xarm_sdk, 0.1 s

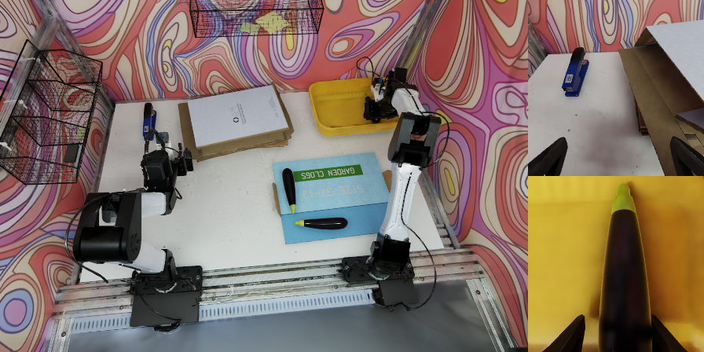R 577 -430 22, 44 2 -90, 4 -100 -1, 56. L 381 306 111, 92 8 -38, 6 -100 -5, 90. Camera -189 39 918, 50 -3 -87, -6 -100 0
right.set_servo_cartesian([577.1, -429.7, 22.5, -179.5, -25.9, 2.0])
right.set_gripper_position(532)
left.set_servo_cartesian([380.6, 305.5, 110.8, -173.1, -67.3, -2.7])
left.set_gripper_position(850)

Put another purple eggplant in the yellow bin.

right.set_servo_cartesian([578.0, -430.9, 27.4, -179.8, -26.4, 2.0])
right.set_gripper_position(544)
